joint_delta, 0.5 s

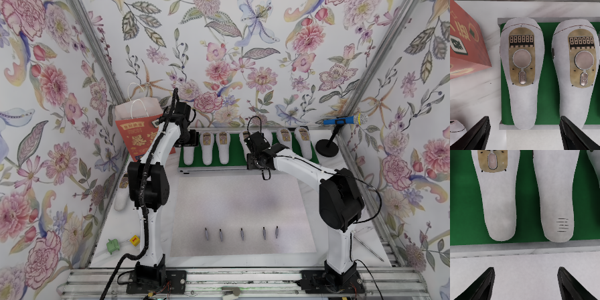R joints 33 114 92 -40 20 29, 437 -83 110, 55 -5 -83, -2 -100 4, 68. L joints -9 126 122 -62 -4 -8, 517 239 149, 41 1 -91, 2 -100 0, 74. Camera -136 62 875, 64 1 -76, 0 -100 -1

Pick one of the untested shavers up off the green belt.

R427578666407432445508 L500500499500500500501
